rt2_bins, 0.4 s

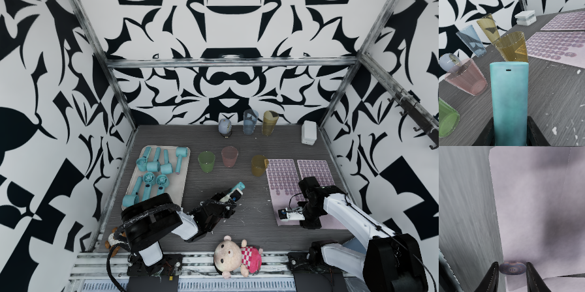R 145 -287 40, -3 -1 -100, 100 -3 -3, 27. L 253 3 89, 78 -56 -28, -63 -68 -38, 31. Camera -119 66 887, 62 -1 -78, -1 -100 0

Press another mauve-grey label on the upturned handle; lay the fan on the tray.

0 140 146 149 132 137 75 196 127 128 127 129 128 128 201
